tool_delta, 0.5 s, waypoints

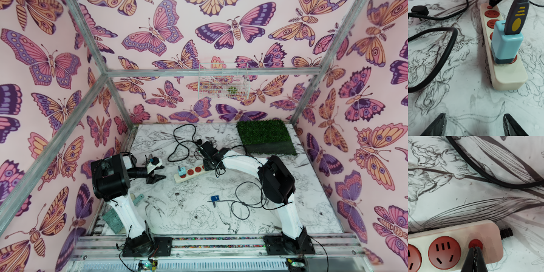R 38 824 504, -8 89 45, 98 -1 20, 0. L -229 834 461, 82 50 28, 32 1 -95, 57. Camera 871, 0 75 66, 100 0 0

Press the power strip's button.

R510498491502504500500 L500501500500500501501
